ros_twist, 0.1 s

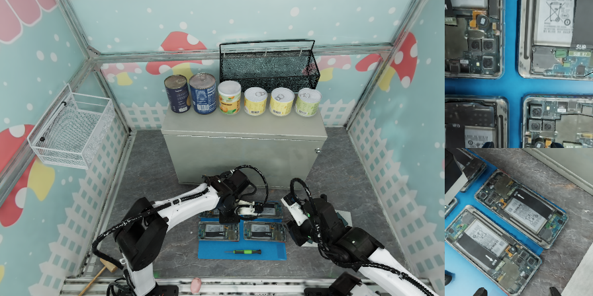R 206 -160 153, 54 37 -75, 57 -82 0, 41. L 254 21 69, 7 -21 -98, -100 2 -7, 35. Camera -91 35 908, 62 3 -78, 2 -100 -3

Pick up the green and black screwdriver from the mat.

right_twist: {linear: {x: 0.000, y: 0.000, z: 0.000}, angular: {x: 0.00, y: 0.00, z: 0.00}}
right_gripper: {position: 0.040}
left_twist: {linear: {x: -0.128, y: -0.014, z: 0.013}, angular: {x: 0.00, y: 0.08, z: -0.02}}
left_gripper: {position: 0.036}
